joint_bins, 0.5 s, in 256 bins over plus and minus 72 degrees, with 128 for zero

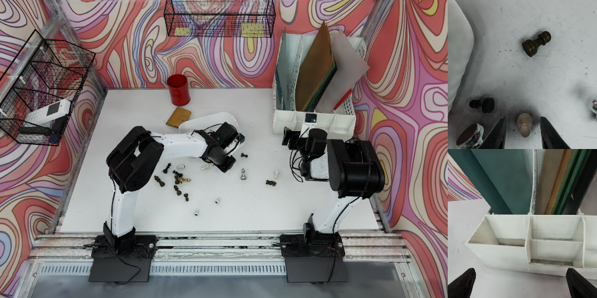R joints -3 97 25 53 -7 5, 413 -306 96, 94 6 -32, 2 -99 -11, 90. L joints -48 117 76 -27 0 1, 308 -32 22, 25 -27 -93, -73 -68 0, 37. Camera -196 -28 879, 56 1 -83, 0 -100 -1

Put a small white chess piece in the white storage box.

128 128 128 128 128 128 255 128 128 128 128 128 128 99
